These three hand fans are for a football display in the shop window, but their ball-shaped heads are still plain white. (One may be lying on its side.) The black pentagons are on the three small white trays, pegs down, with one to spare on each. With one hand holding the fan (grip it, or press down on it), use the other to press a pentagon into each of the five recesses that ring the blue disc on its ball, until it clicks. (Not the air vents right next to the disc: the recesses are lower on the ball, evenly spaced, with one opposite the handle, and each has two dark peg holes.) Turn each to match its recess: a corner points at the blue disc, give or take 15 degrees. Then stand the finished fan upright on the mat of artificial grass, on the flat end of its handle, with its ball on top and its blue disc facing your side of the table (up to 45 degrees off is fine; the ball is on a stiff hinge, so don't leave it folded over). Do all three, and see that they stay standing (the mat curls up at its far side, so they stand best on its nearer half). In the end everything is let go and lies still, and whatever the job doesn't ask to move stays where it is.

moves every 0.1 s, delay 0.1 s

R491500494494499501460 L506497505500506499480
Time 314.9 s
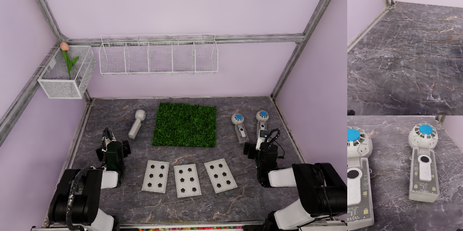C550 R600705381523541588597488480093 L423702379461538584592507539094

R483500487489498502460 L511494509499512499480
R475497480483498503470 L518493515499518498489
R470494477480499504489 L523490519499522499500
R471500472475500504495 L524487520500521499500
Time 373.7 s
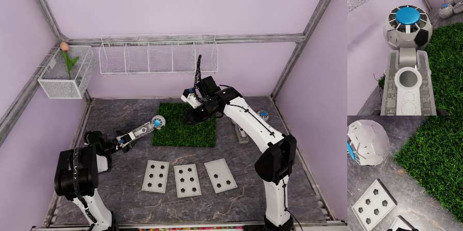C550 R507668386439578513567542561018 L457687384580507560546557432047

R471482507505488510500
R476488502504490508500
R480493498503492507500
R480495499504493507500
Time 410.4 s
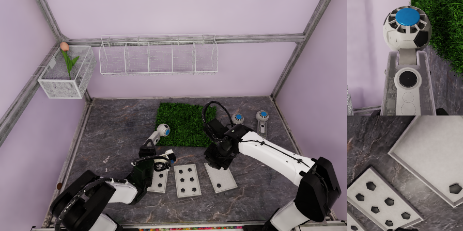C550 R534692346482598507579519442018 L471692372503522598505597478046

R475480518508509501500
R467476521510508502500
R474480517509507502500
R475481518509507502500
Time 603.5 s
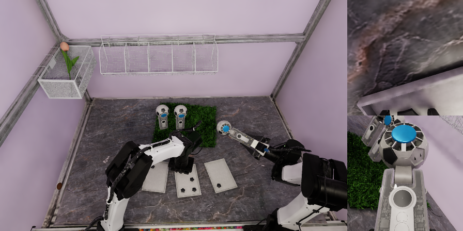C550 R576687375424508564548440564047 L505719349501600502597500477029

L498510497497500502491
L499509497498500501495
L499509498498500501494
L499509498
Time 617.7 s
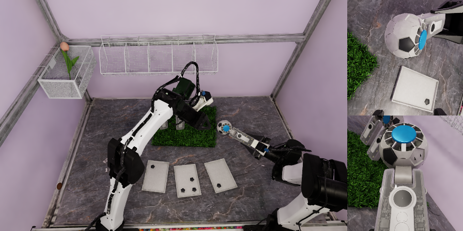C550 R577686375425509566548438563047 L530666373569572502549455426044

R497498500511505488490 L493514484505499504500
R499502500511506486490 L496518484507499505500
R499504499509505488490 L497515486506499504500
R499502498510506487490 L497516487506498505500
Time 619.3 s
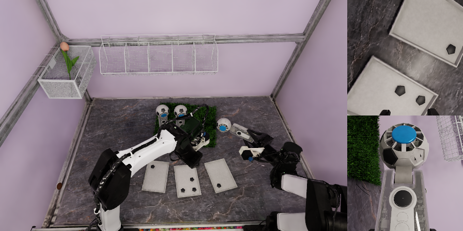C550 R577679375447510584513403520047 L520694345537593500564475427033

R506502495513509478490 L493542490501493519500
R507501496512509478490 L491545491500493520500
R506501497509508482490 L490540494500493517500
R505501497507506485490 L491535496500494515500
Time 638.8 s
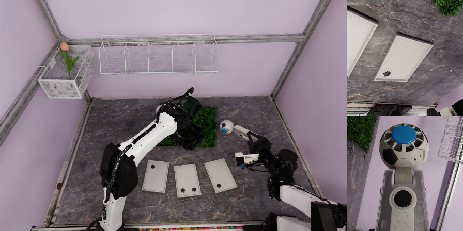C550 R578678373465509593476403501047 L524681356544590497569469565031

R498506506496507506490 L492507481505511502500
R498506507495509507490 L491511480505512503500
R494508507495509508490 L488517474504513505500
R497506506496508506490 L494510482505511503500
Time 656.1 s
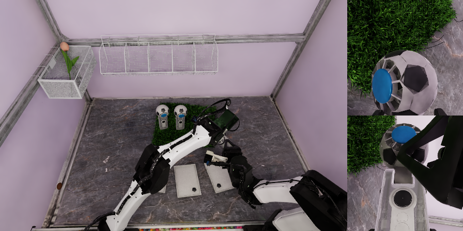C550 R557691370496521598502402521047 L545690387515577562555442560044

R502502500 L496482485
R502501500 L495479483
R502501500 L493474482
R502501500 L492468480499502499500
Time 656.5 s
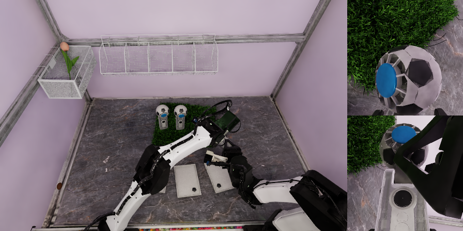C550 R557691370496521598502402521047 L546690385514578561556443560044

R502501500 L490464478500503499500
R502501500 L490462476500504499500
L489461474499505499500
L485462476499507500500
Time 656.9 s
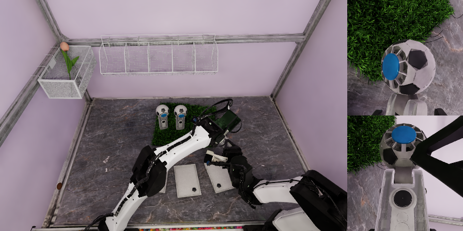C550 R557690370496521598502402521047 L545685381516578561557442559044

L481465479498508501500
R496499499500500508490 L476468480498511501500
R492497499501499516490 L475469482497513501500
R488495498501498523490 L474469482497515501500
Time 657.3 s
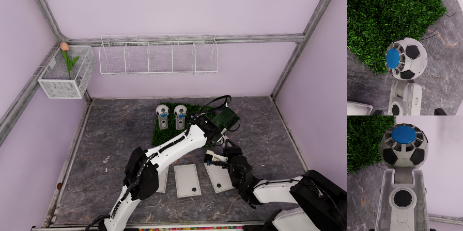C550 R557690370496521598505402521047 L541677377518578560560443556044

R485493498502498527490 L475467485498515500500
R483492497502497529490 L474470483498516500500
R482492497502496530490 L475471481497517500500
R482493496501495530490 L476473481497517500500
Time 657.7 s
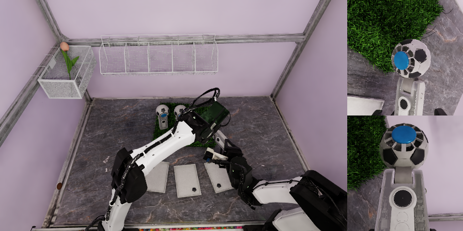C550 R554689370492518598527406519047 L533670375523579557566444550044

R482494496501495531490 L478473481497517500500
R482495495500494530490 L482479481497517501500
R483496495499494530490 L486483481497517501500
R483497494499494530490 L489487481497517501530
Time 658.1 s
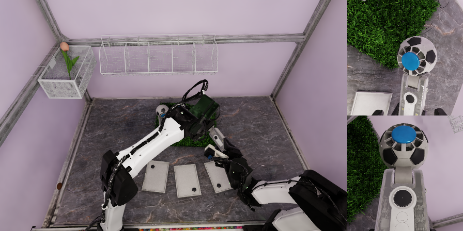C550 R550685369485512598555419518047 L527663373529580553572445542044

R483498493498494530490 L489488481497517500530
R485500493498494525490 L497494484497516500516
R489501494498494519490 L505498487498515499500
R492503495498495514490 L511502489498514499500
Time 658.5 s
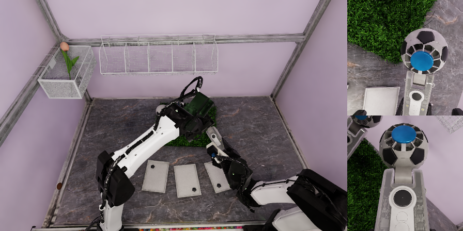C550 R546683368480508598572434520047 L526663372533581548577447536074

R493506495498495510490 L512504491498512499500
R494507495498496507490 L513506493498511499500
R494508495498496505490 L513506495498510498500
R495509495498496504490 L513504495499509498500
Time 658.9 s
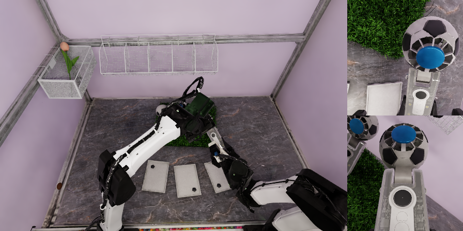C550 R545681368478505597579442521047 L528665371535582545580449531074

R495509495498496504490 L513501495500509497500
R495509495498496504490 L513500496500508497500
R495509495498496503490 L512501496499508497500
R496510495498496502490 L510500496499507497500
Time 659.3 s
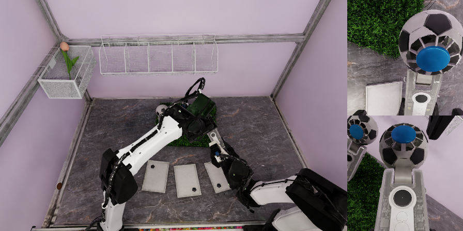C550 R545681368477504597581446521047 L530667371537583543581449528074

R496511495498496500490 L509497495499506497500
R497511495498497500490 L507493495500505497500
R497511495498497499490 L506492495500505497500
R497509496498497499490 L506493495500505497500
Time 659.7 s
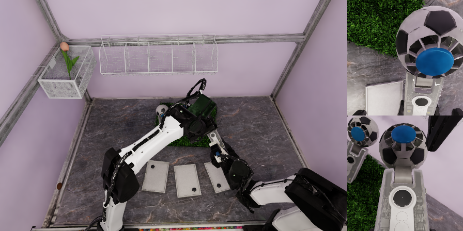C550 R544682367476505597582447523047 L531669372537583542582449527074

R498504498 L506494494500505497500
L505495495500504497500
L503495496500503498500
L502495497
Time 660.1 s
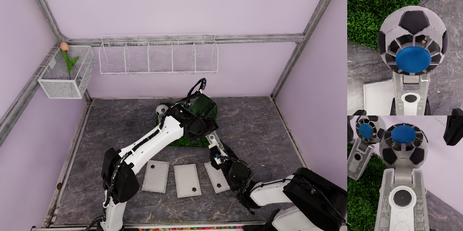C550 R544683367474506596581447525047 L532668371540583540582448525074

L500496498
L499496499
L499496499
L499496499
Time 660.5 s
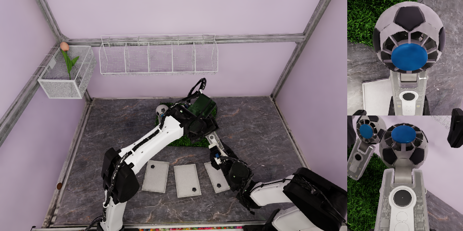C550 R544683366473506596581447526047 L532668370541582539582448524074

L499496499
L499496499
L499496499
L499496499
L498496500
L498497500
L499497500
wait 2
L499502500
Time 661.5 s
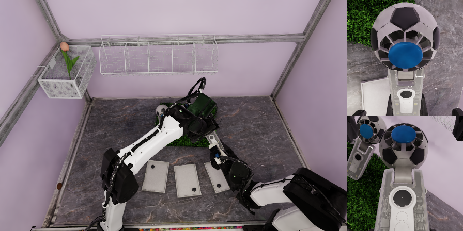C550 R544683366473506596581447526047 L532667370542582540582447523074

L499502500
L499502500
L499502500
L499502500
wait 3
R503497502503501493490 L495495507498499496460
R506494505506501486490 L491489513497498492460
R508491506509501480490 L488478520494498486476
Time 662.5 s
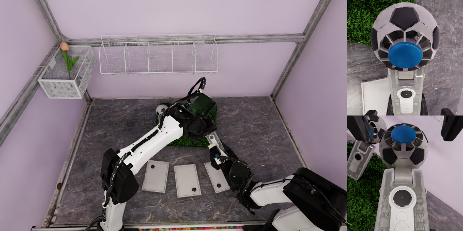C550 R544683367474506596580445525047 L532667370542582539581447524045

R509487507511501478490 L486468527493498481500
R505487504509500483490 L493470520495500484500
R504485504510500483490 L500483509495502488500
R505483504511500481490 L506497500494503493500
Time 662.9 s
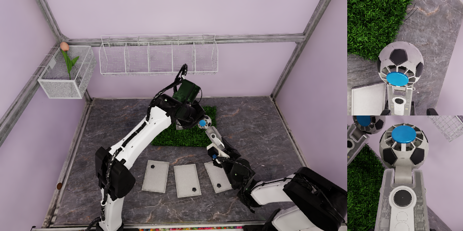C550 R546682368476505597567429520047 L525657380551576541571437530031

R507479505513500479490 L507502498494504495500
R508477505514500477490 L505501503495502495500
R507475504515500477490 L505502506496502495500
R507473504515501477490 L503504508495501495500
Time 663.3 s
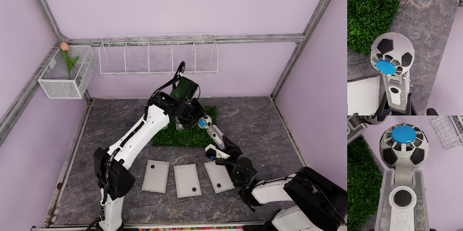C550 R549680370477502597547413513047 L527654379556574538569433529031

R506473503515501477490 L502506509495501496500
R507473503515501477490 L503506510495501496500
R508472503516502477490 L504508510495501496500
R508472503516502477490 L504510510494501496500
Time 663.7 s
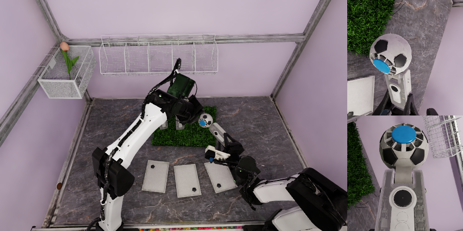C550 R551678371478498598528404505047 L526652380558572538566431530031

R508472503516502477490 L504511509494501497500
R508472502516503477490 L504509510495501496500
R507471502516503477490 L504508510495501496500
R507470501516503477490 L503508510495501496500
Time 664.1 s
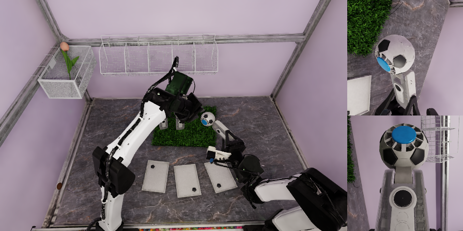C550 R554674373479494598504400494047 L525651382560571537564430531031

R506472501514503481490 L508512513495501495500
R505474500512502485490 L512516514494501495500
R503477499510501490490 L515519514494501495500
R502478500509501493490 L515517515495501494500
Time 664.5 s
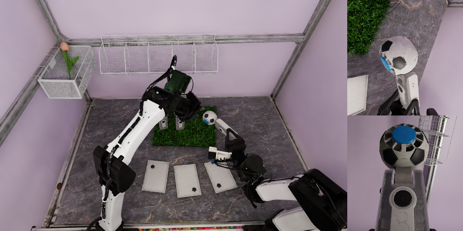C550 R556672373480490597485402486047 L526651383562570535561429534031

R502480500508501494490 L514514514496501494500
R502480500508501495490 L513511515497501494500
R503480500508501496490 L513513515497501494500
R502479500508501497490 L513513516497501494500
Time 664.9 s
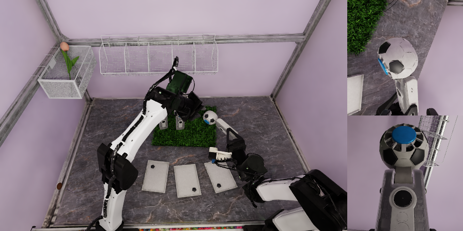C550 R556671373480489597477404484047 L528653385564569533559428536031

R502479499508500498490 L511512513498501495500
R501480499507500500490 L509511512498501496500
R501481499507500501490 L507510510498501497500
R501481499506500501490 L507511509498502497500
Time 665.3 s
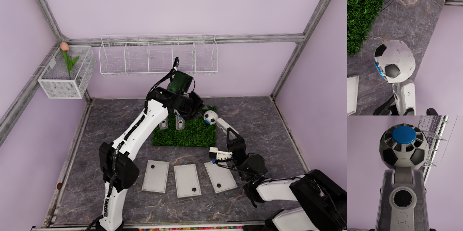C550 R556670374480488597473405483047 L529653386566567533557426536031

R501481499506500502490 L506512509498502498500
R501484500505500502490 L506512509498501498500
R500489501504500501490 L505511508
R499494501 L504505504
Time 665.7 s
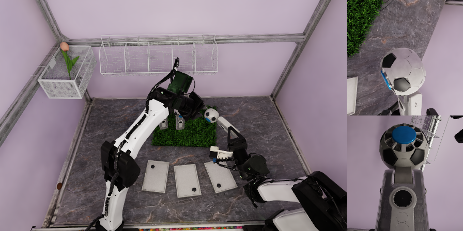C550 R557667373480483597474406479047 L530656388567567531557427537031

R499496501 L502499501
L501497500
L500497500
L500498500
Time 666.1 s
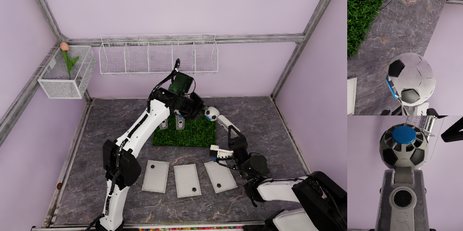C550 R557665373480482596475406477047 L531657389568567531556426537031

hold
hold
R500502500
hold
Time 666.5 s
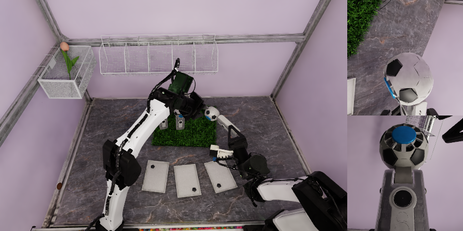C550 R557665373480482596475406477047 L531656389568566531555425537031

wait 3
L502502500
L505504500
L507505500500501500500
L507508502
L509509503
L510509503
L510508502
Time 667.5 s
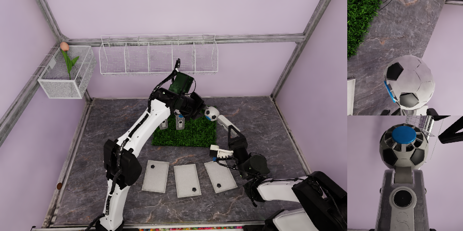C550 R557665373480482596475406477047 L532657390568566531556426537031

L508505501
L506503500
L505502500
L505502500
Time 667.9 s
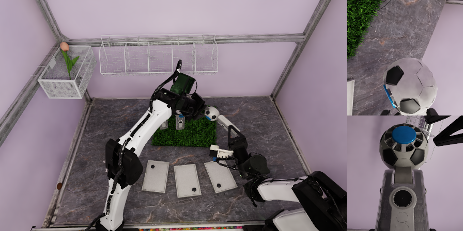C550 R557665373480482596475406477047 L533658390568566531555426537031

L505503500
L504503500
L502502501
L500501501
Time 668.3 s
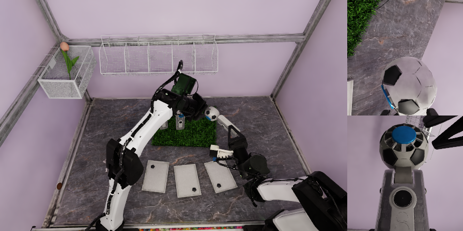C550 R557665373480482596475406477047 L534659390568566531556426537031

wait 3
L501501501
L502503502
L504504503
L505505502
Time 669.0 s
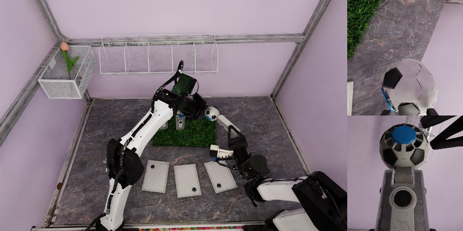C550 R557665373480482596475406477047 L534659390568566531556426537031

L505505502
L505503501
L504502501500500500495
L502501500500500500495
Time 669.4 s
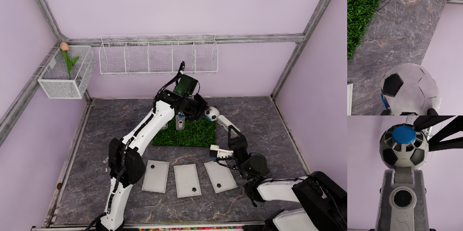C550 R557665373480482596475406477047 L536661391568566531556426537029

hold
hold
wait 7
L501501499500500500492
L501501499500500500492
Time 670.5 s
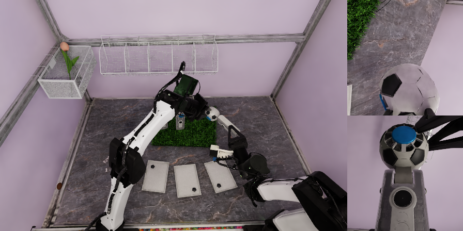C550 R557665373480482596474406477047 L536661391568566531556426537025

L500501499500500500489
L499501500500500500493
L499500500500500500495
R499498500 L498499499500500500495
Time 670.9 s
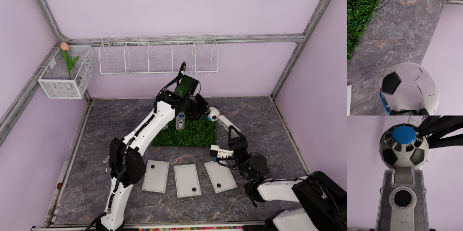C550 R557666373481483597474406478047 L536661391568566531556425537018

R499498500 L498499499500500500495
R499498500 L498499499500500500505
R499497500 L498497499
R499497500 L498497499
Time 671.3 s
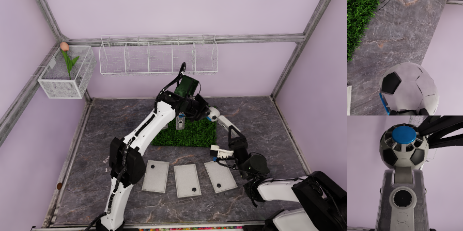C550 R557666374481483597474406479047 L536662391568566531556426537018

R499497500 L498497499
R499497500 L498497498
R499497500 L498497499
R499497500 L498497499
R499497500 L498497499
R500497500 L498497499
R500497500 L499497499
R500497500 L499497499
R500497500 L500497499
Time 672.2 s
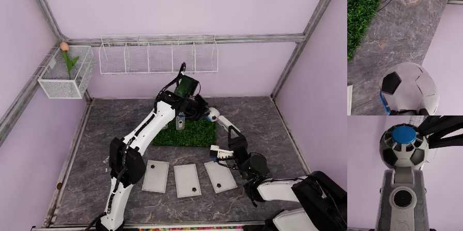C550 R557666374480483597474406478047 L536662391568567531556426537018

R500497500 L500497499
R501498500 L500498500
R501498500
hold
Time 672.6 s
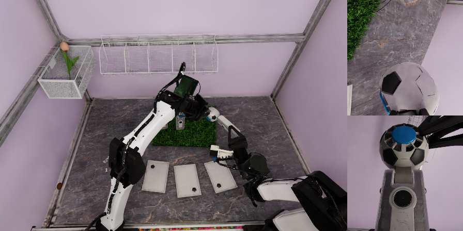C550 R557666374480483596474406478047 L536662391568567531556426537018

L501499500501502501500
L501499500503503501500
L501500501504504502500
R501502501 L502503502505504502500
R501502501 L502503502505505502500
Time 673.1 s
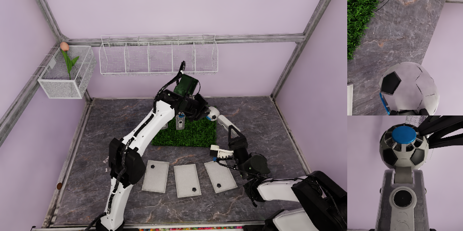C550 R557665373480481596475406477047 L536660391568566531557425534018

R501502501 L502503502505505502500
R501502501 L502502502506505502500
R501502501 L502502502506505502500
R500502501 L503502502506505502500
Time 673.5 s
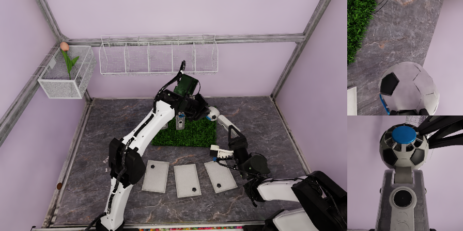C550 R557665373480481596475406477047 L536660391568566531560425528018

L503502502506505502500
L503502502506505502500
L503502502506505503500
L503501502506506502500
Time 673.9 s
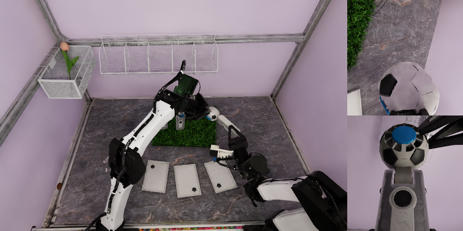C550 R557665373480481596475406477047 L536660391568566531562425523018

L503502502506506502500
R501503500 L504503502506506502500
R501504500 L504504502506506503500
R501503500 L504504502506506502500
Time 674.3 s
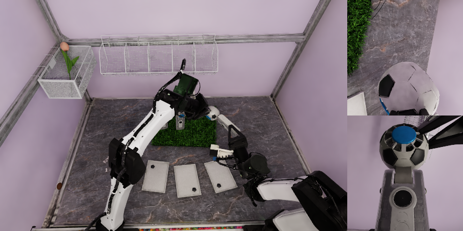C550 R557665374480481596475406476047 L535660391568566532565426515018

R501503500 L504504502506505502500
R501503500 L504504502506505502500
R501503500 L504504502506505502500
R501503500 L504504502505504502500
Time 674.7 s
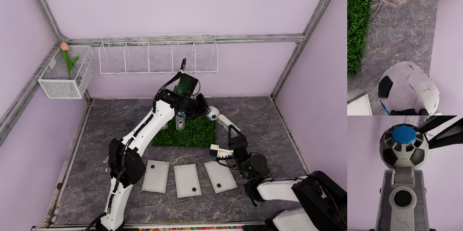C550 R557665374480481596475406476047 L535660391568566532567427509018

R501503500 L505504502503503501500
R501503500 L504503502502502501500
R501503500 L504502502
R501503500 L502501503
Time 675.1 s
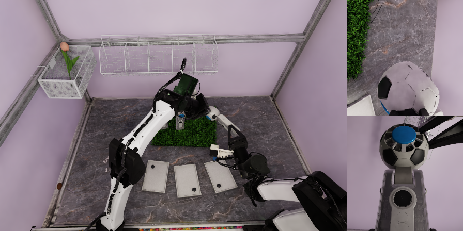C550 R557665373480481596475406476047 L535660390568566532568427506018

R500504500 L500500504
R500504500 L500501504
R500504500 L501502504
R500504501 L502502505
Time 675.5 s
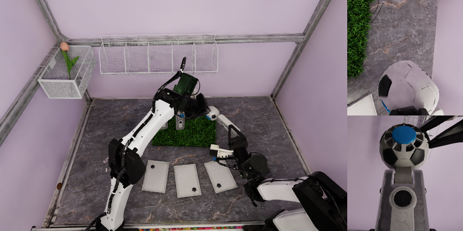C550 R557665373480481596475406477047 L535659390567567532569428506018

L503502504
R499497499 L502503504
R499495498 L502505504
R499495498 L502506504
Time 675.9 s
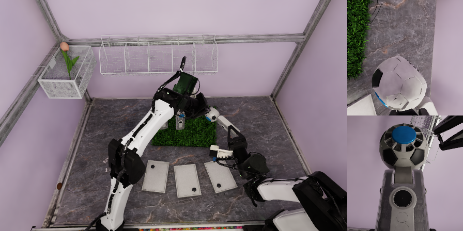C550 R557667374481484597474406480047 L535658390568566532569427505018

R499495498 L502506504
R499495499 L502506504
R499496499 L502506504
R499497499 L502505502
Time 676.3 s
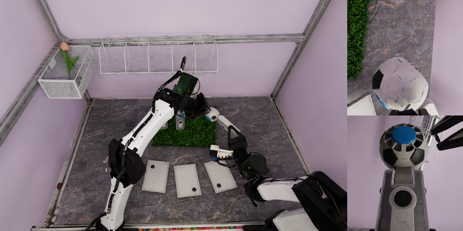C550 R557666374481483597474406479047 L535659391568566531568427504018

R500497499 L501503502
R500496499
R500496499 L499502500
R500496499 L499502500
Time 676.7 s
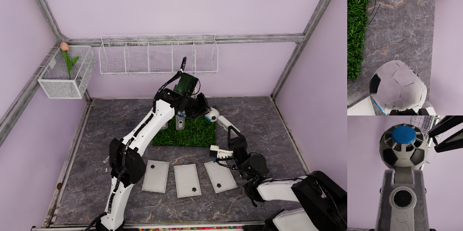C550 R557667374480484597474406479047 L536659391569566532568427504018

R500496500 L499502500
R500496500 L499502499
R500496500 L499502499
R500496500 L499502499
R500496500 L499502500
R500496500 L499502500
R500496500 L499502499
R500496500 L501498498
R500496500 L502494497
R500496500 L499491498
R500498500 L495491499
L492493497
R501505502 L491493496
